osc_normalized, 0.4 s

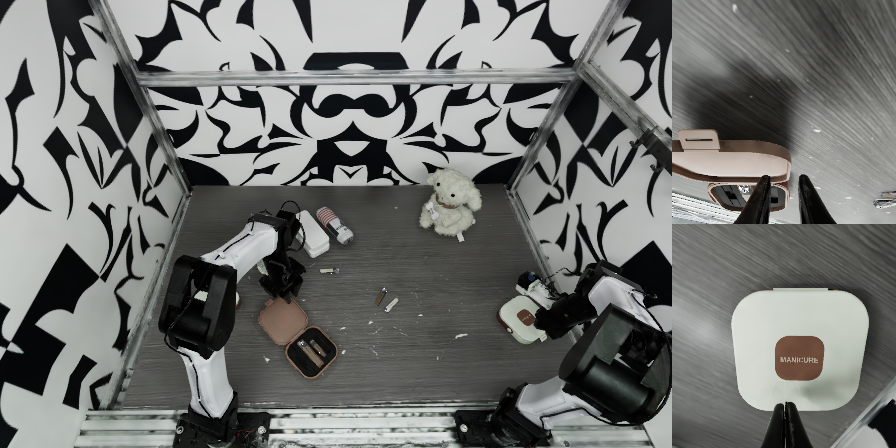R 216 -447 62, 15 9 -98, 52 -85 0, 0. L 297 175 65, -15 -15 -98, 70 -71 0, 17. Camera -122 67 885, 63 -1 -78, -1 -100 1

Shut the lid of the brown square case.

[0.000, 0.000, 0.000, 0.000, 0.000, 0.000, 1.00, -0.007, -0.007, -0.036, 0.000, 0.000, 0.000, 0.60]
